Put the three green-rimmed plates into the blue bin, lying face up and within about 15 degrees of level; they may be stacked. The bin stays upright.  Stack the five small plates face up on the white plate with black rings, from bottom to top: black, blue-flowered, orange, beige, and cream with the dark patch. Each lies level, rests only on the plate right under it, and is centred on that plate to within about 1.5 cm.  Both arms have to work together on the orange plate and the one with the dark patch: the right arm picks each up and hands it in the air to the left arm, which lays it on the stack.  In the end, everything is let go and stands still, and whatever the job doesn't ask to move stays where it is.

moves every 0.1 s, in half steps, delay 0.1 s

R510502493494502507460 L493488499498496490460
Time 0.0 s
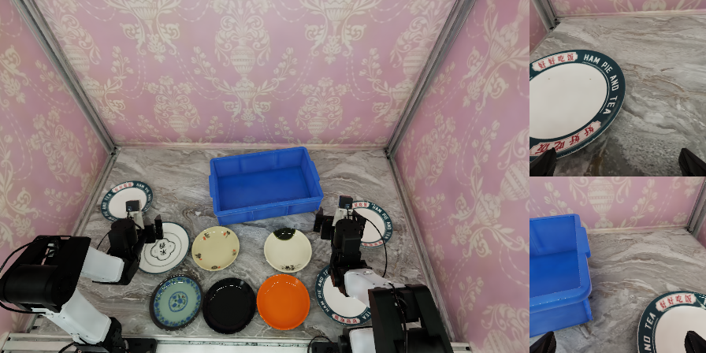C551 R559696370510532594599500489095 L403714375486542590599510511095

R521504489489504515460 L488478498497494482460
R533502481483508527460 L480470500495490467460
R538496477481510536474 L470468502495484459474
R536494478479512544484 L471482497491482449484
R534498477477512547500 L475494491488484446500
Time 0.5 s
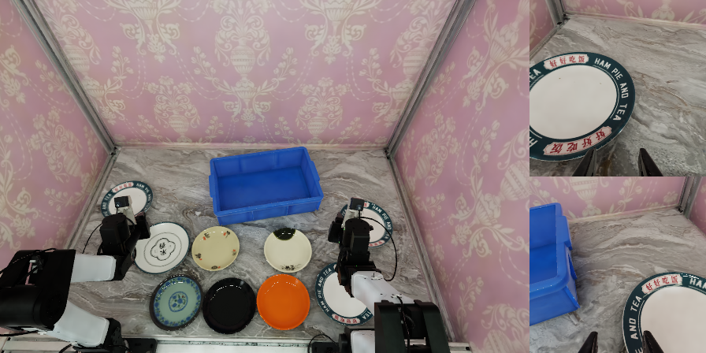C551 R565698366512542590598509483032 L399709375486544588598497517032

R529506477476510550500 L477496492487484445500
R528508473476510551500 L478492494487482445500
R524506475479512553500 L481488495489482444500
R520500476482512554500 L482486494491482443500
R519494479486514554500 L482488493492480445500
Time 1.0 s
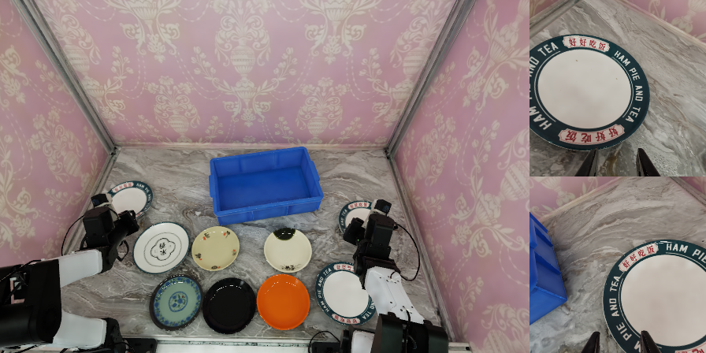C551 R575700361509557581589531468030 L392707374490554584590468531030

R519492479488514553500 L482486493492480445500
R517494480488514553500 L482484494492480445500
R517494480488516553500 L481480495492478445500
R516496482489516555500 L482478494494478446500
R516498482490516554500 L482478494494478446500
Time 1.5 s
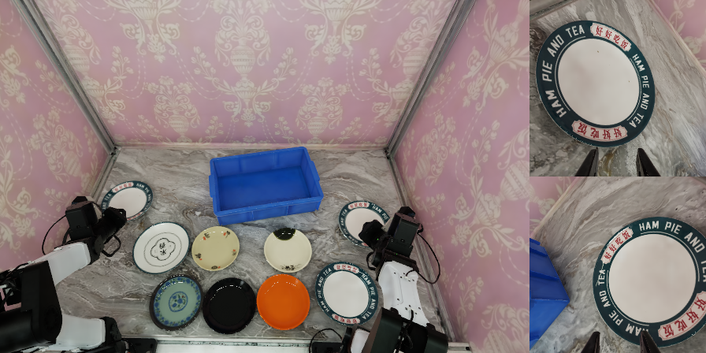C551 R582700356502565576571552453030 L386705373496561579569445546030

R516498482493516555500 L484480494494478446500
R516496482493516555500 L482478494494478446500
R514494483495518554500 L485480496494476446500
R513492486497518554500 L484484494492476445500
R513494486499518555500 L485490496492476445500
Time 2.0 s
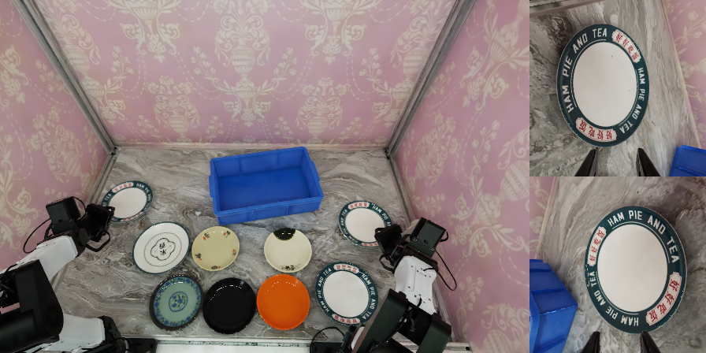C551 R589702352493569572544567441030 L381701372501563577541429557030

R513498486499518555500 L484496494492476445500
R507510491501512543500 L493516494492482456500
R497514497503506532500 L499528494492490466500
R492516501505502522500 L504530498494494476500
R493516503504500515500 L502528499497496482500
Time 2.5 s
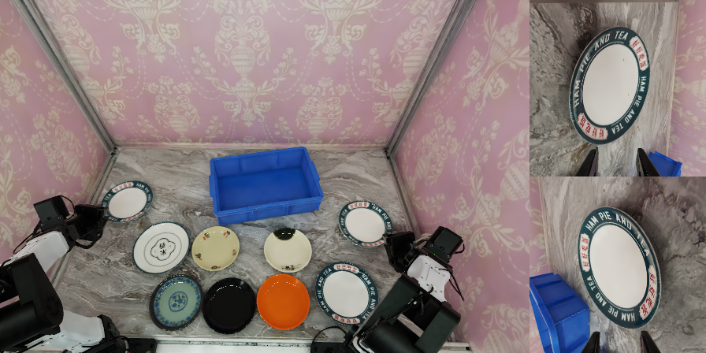C551 R593705349485568572520573435030 L377702372507566575514425564030

R494516501506500513500 L502522499501498487500
R494516502504500509500 L500520500502498490500
R494514502505500507500 L501522497501500493500
R494514502505498507500 L501524497
R494514502505498507500 L501524497
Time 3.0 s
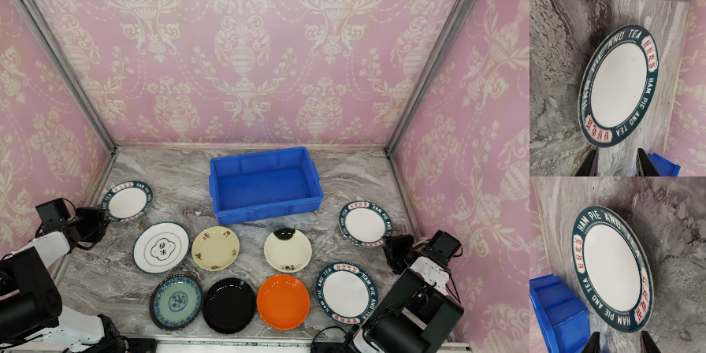C551 R593709349484567573516574435030 L377706372509566575509425565030

R494508502502498506500 L503520497
R494504501502498506500 L503514497
R494500501504498505500 L503510497
R494500501504498505500 L504508498
R494500501502498506500 L503508497
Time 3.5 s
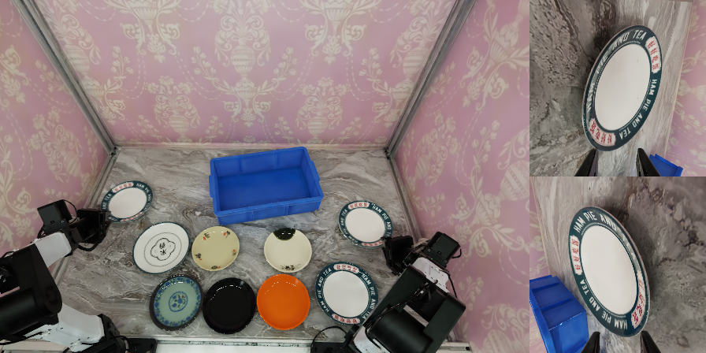C551 R593710349484566573516575435030 L377707372509566575509425565030

R492500501502498506500 L505510496
R492500501502498506500 L505510496
R494500501502498506500 L503510497
R491500499502498506500 L505510496
R491500499502498506500 L505510496
R491500499502498506500 L505510496
R491500499501498506500 L505510496
R491500499501498506500 L505510496
R491500499502498506500 L503510497
R491500499501498508500 L501506497
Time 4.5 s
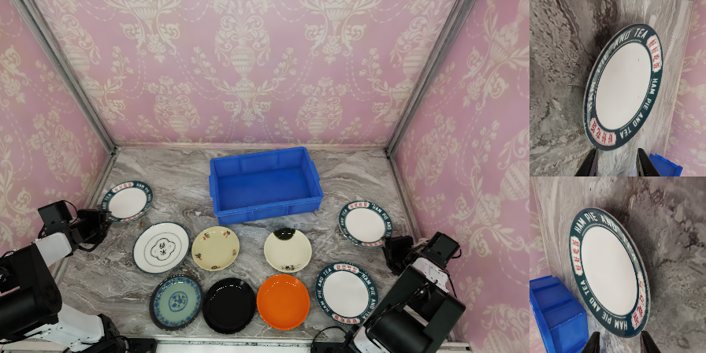C551 R594710349484566573516575436030 L377708372510566575509424565030

R491500499501498506500
R491500499502498506500
R491500499502498506500
R491500499501498506500
R491500499501498506500
R491500499501498506500
R491500499501498506500
R491500499501498506500
R491500499501498506500
R491500499502498506500
R493500499502498506500
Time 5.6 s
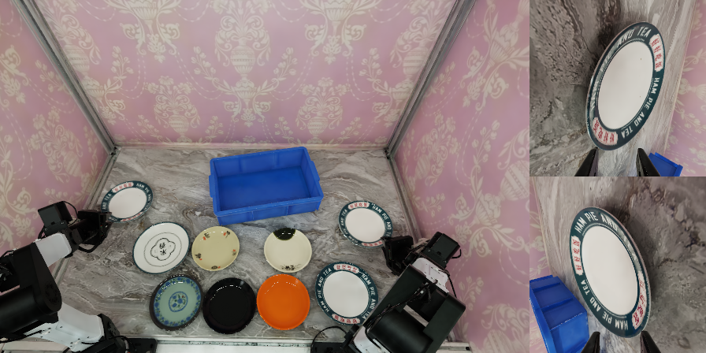C551 R593710349483566573516575436030 L378708372510566575508424565030

R495500498
R497502497
R497502497
R497504497
R498504496 L501520502
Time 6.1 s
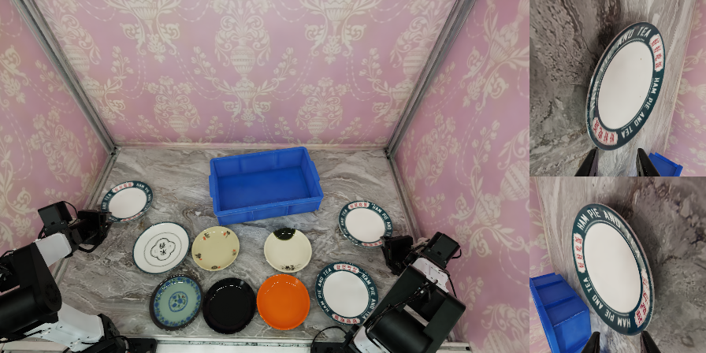C551 R593710349482565574515576437030 L378708372510566575508424565030

R498504496 L499542503
R498504496 L500558504
R498504496 L499560509
R498504496 L497538512506500504500
R497502499 L496518515509500505500
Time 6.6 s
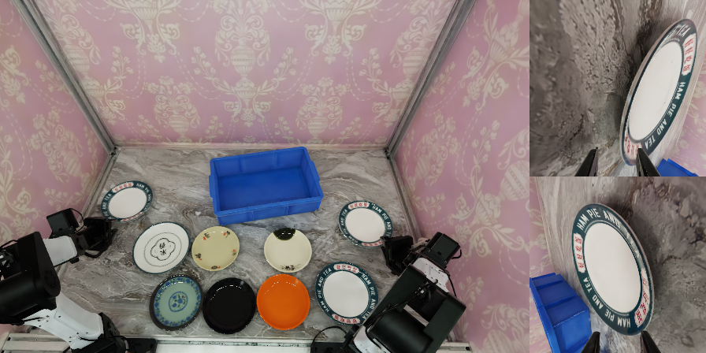C551 R593710349482565574515576437030 L378719371512568573506427568030

R497502499 L496500521509500505500
L499498524
L503498532
L503496538
L504496540
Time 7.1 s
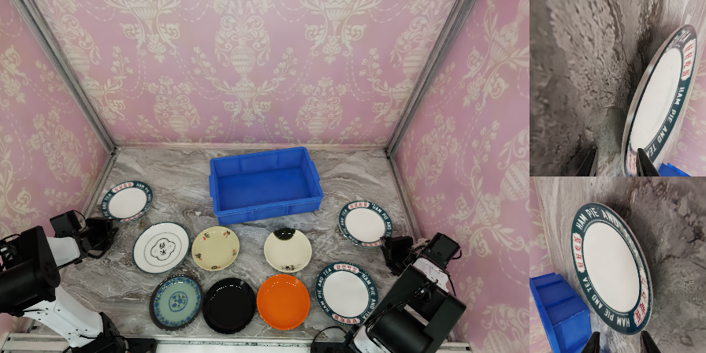C551 R593710349482565574514576437030 L377720374511565576507424564030

L503498538
L498500527497498503494
L498504520497498503494
L497506512497498503481
L498506510498498505484
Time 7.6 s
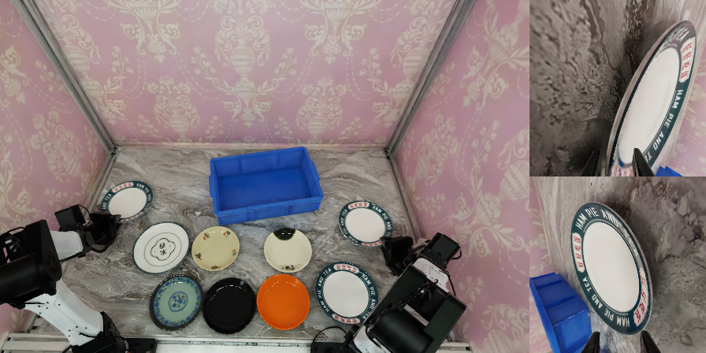C551 R593710349481565574514576437030 L378721378512565575507424565021

L497502508500498504483
L497496508501498506491
L498486501497498503493
L499478494493498503494
L507436495493498503494
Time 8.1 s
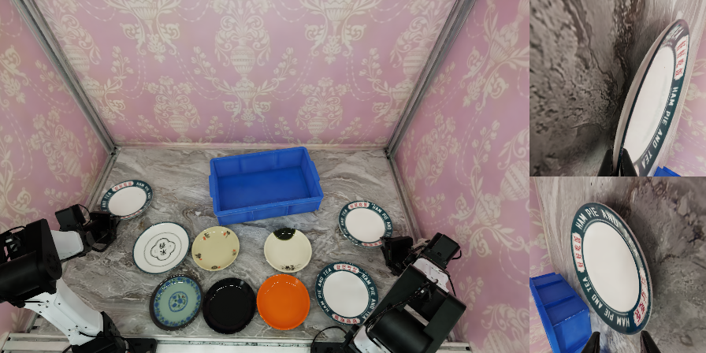C551 R593710349481565574514576437030 L378720379511563577508422562006

L514396498493500503494
L550380511497510503494
L586376528506522504495
L601402528508526503495
L598426521505524502495
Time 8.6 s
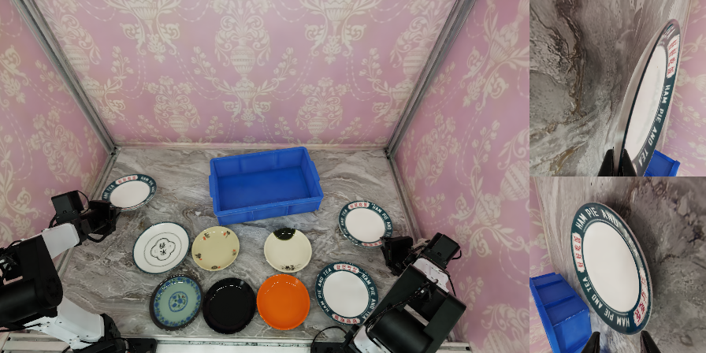C551 R593710349481565574514576437030 L387706379516565574512424564006

L584434518505518502495
L553436521508512503495
L551424528513512505495
L557416532515514504495
L573408534517516504495
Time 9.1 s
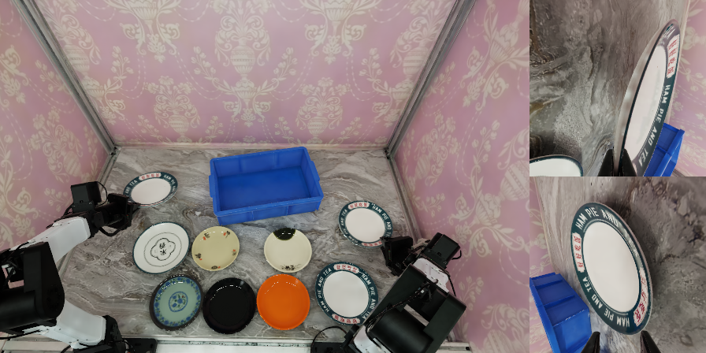C551 R593710349481565574514576437030 L402702380527568568518427566006

L560416529517514504495
L557416528519512503495
L559416527517514504495
L572410530517516504495
L560416529519514503495
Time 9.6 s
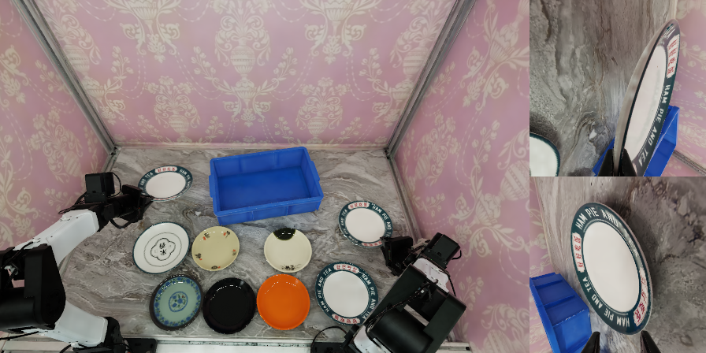C551 R593710349481565574514576437030 L415696383534567566525426562006

L562426528518514501495
L567438526513514501495
L582436530513518501495
L569442529515516500495
L566454528515514500495
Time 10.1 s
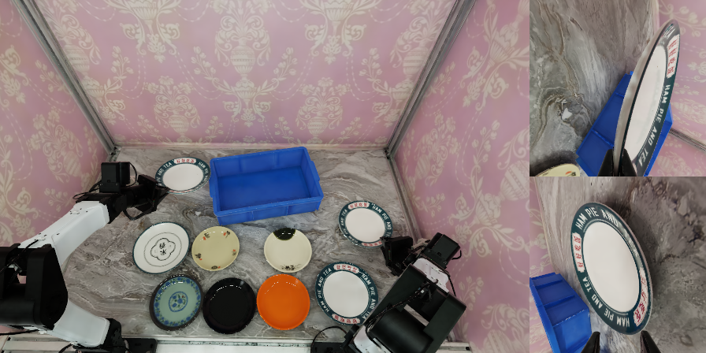C551 R593710349481565574514576437030 L429689386543564563532424556006

L571464528513516499495
L587464535514520498495
L574456531517516499495
L574454531519516498495
L578450536520516496495
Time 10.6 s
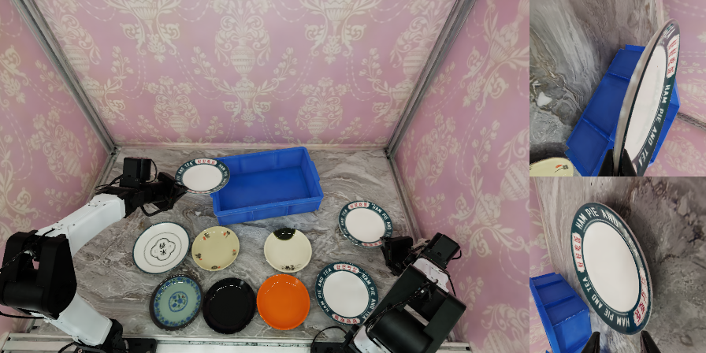C551 R593710349481565574514576437030 L442691387549566557538425554006

L594450542522520495495
L577452537522516495495
L578452536522518495495
L581450537521518493495
L599448543523522492495
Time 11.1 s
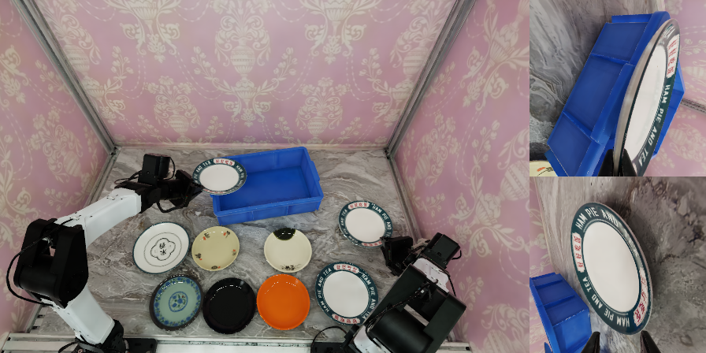C551 R593710349481565574514576437030 L454693390555565552543424549006

L585448531521520493495
L586450528520522491495
L589450530520522491495
L602452535520526491495
L588452523520524491495
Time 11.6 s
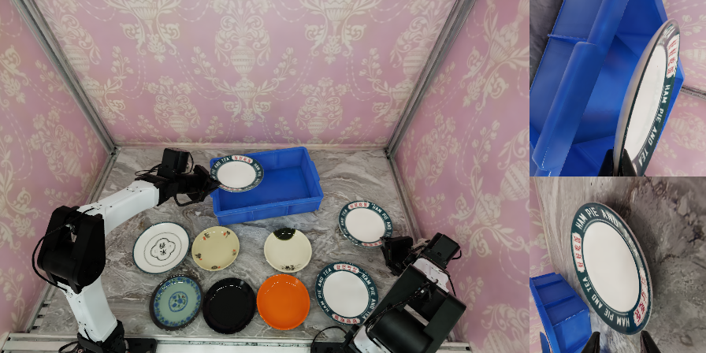C551 R593710349481565574514576437030 L468693394561563547546423543006

L588454519518524492495
L588454519518524490495
L596452526518526492495
L588456517516524491495
L576460509514522492495
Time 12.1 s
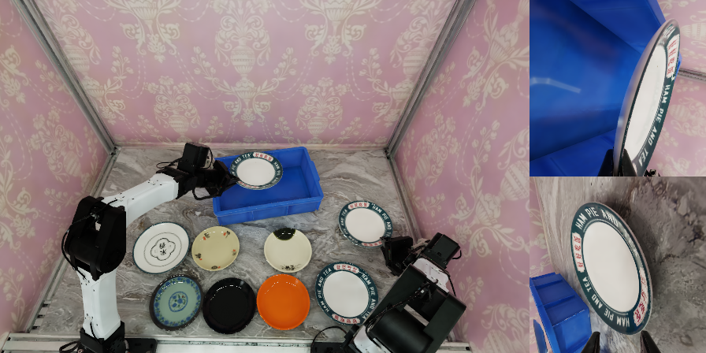C551 R593710349481565574514576437030 L483694398568561541549421536006

L563460506512520493495
L558460508513518494495
L555458507515516494495
L549458503515514494495
L544458501513514494495
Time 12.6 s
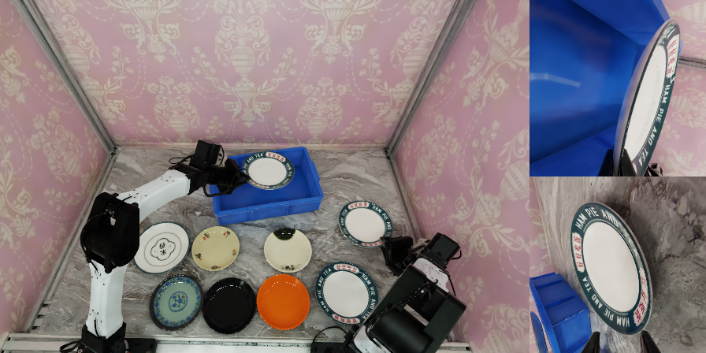C551 R593710349481565574514576437030 L491695399571560537551420532006

L541456504512512493495
L541456504512512493495
L543456503514512492495
L545458503513514494495
L539456501513512494495
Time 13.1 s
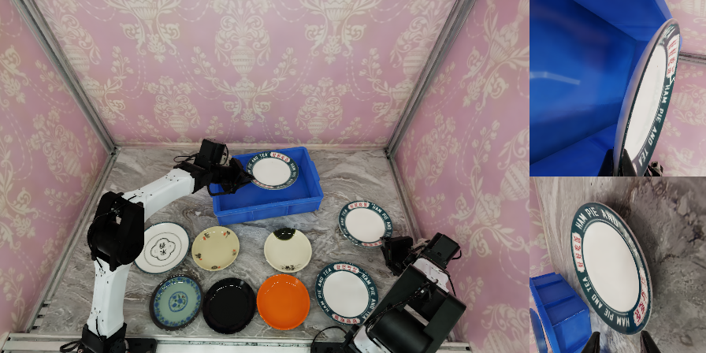C551 R593710349481565574514576437030 L494695400572560535551420531006

L533454501513512494495
L525456498512510493495
L526454500514508492495
L524454501514508492495
L524456501514508492495
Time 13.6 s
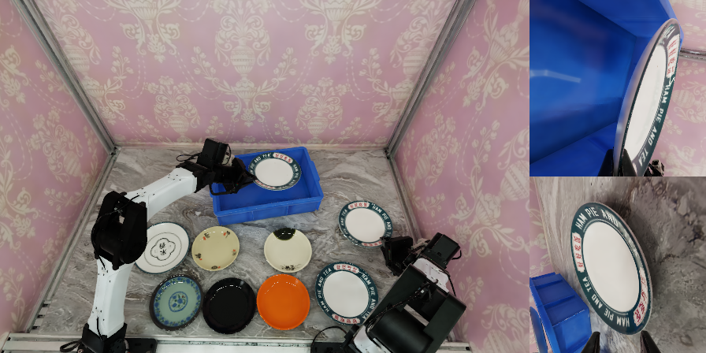C551 R593710349481565574514576437030 L496695400573560533552420530006

L525456502514508492495
L525456502514508492495
L525456502515508494495
L525456502515508494495
L525456502515508494495
L525454502514508492495
L525456502514508492495
L522458501512506493495
L521458504513506494495
L519458505513506494495
L519458505513506494495
L519462503512506493495
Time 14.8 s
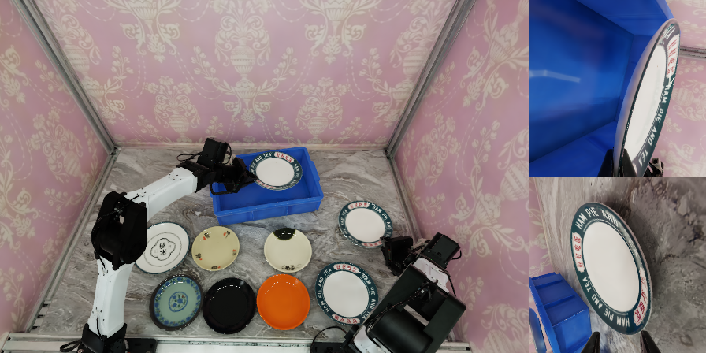C551 R593710349481565574514576437030 L496694400574559533552419528006

L518464501510506493495
L518464501510506493495
L519464503510504493495
L519464503511504495495
L519464503511504495495
L517464504511504495495
L517464504510504493495
L517464504511504495495
L515464504511504495495
R501520502 L526468504510502493495
R499538503 L535470505509500492495
R501552506 L535500505509500496495
R505550511 L530530509509500501495
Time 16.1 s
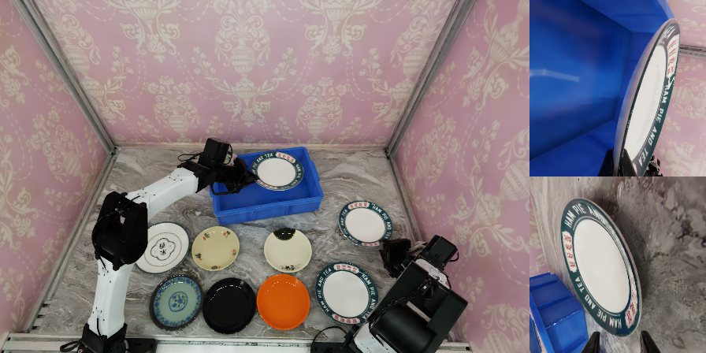C551 R592715348480566572512575435030 L498694399574559532552419528006

R513528516506502493500 L520532511507498501495
R514512518507500491500 L510550513507498506495
R514504518509500490500 L507558512508498508495
R511504515508500492500 L509544511509498507495
R505504517504500494500 L515554509511500504495
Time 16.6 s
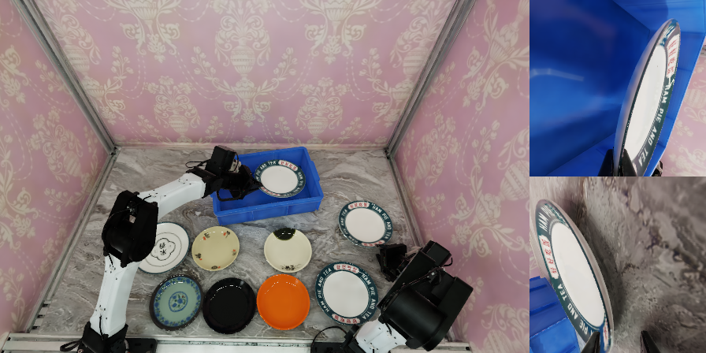C551 R592722348480566573512575435030 L500705399572562531554421529006

R503498523505500496500 L518558507513500499495
R500498530 L531550511514500496495
R500496537 L539540514512500497495
R501496539 L535516516512500497495
R508498538499504494500 L525500513512498497495
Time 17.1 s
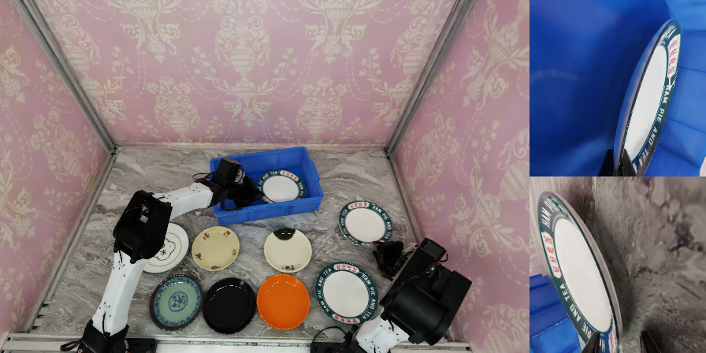C551 R590722352478564574513577437030 L502718399572562531555422528006

R515500530499506494495 L515498511508498499495
R518504523499506494495 L511498511506496499495
R518506516499506494481 L508496509504496500514
R518506512499506492484 L508496508504496500511
R517500510501504491483 L505496507504496500508
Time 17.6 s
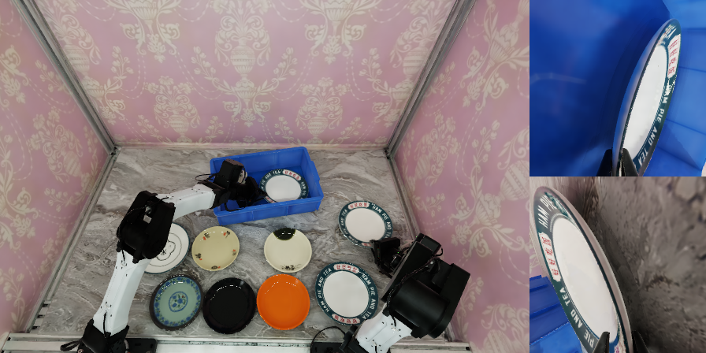C551 R589723354478565573512576436013 L504719400573561532555421526012

R517494510502504490491 L502496506
R518482506501504491493 L494494501
R515474500497506493494 L485494496
R515446500497506493494 L480490493
R515422500495506493495 L480474493
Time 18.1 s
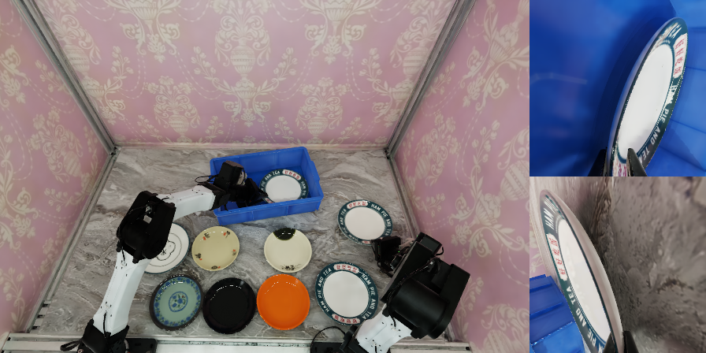C551 R589721355478563574513577438006 L503721399573561532555421526016

R517404504497504493495 L481460495
R517390510501502491495 L479448496
R514384512503500492495 L480434500506498499500
R508388508503500492495 L481424502506498499500
R487380516506492493495 L478400499
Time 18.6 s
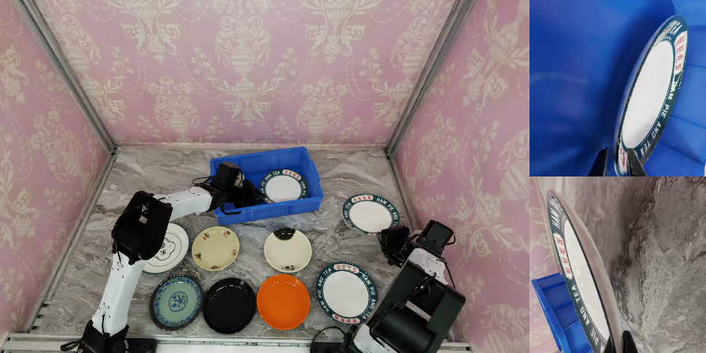C551 R590706355479566572511575435006 L501718398573561533555421527016

R468372527506484493495 L475380498502500499500
R445388539508474492495 L475374498
R432410544510468493495 L478370501501500497500
R430436541510468493495 L481382497
R429452543511466495495 L481414467498506510500
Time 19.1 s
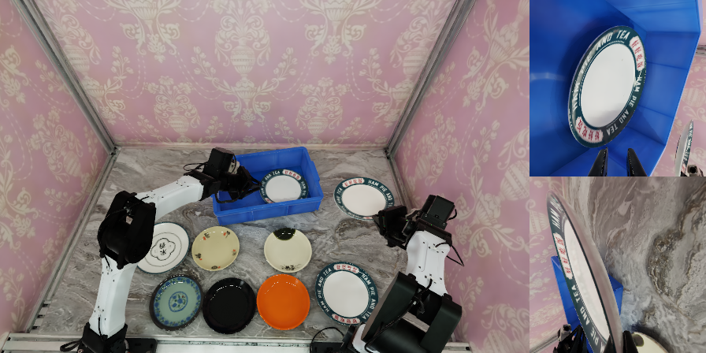C551 R582690360470566569519575437006 L499701399573559534553419526016

R429458552514464496495 L479438440496512521500
R432462555516466497495 L479454426497514528500
R429464558517464499495 L480456422498516531513
R427462559519462498495 L484456418502518534513
R431460562522464499495 L484458422504518535508
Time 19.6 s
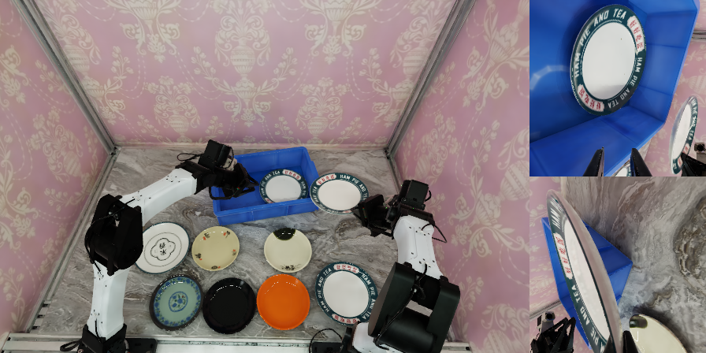C551 R567690367456567560531574440006 L496694390569567526563426525025

R426460560522464499495 L478464423505518537500
R424462561522462501495 L472470425506518539500
R428460561522464501495 L472474429505516537500
R425460563523462503495 L471478427507518536500
R422460562523462503495 L471482427509518537500
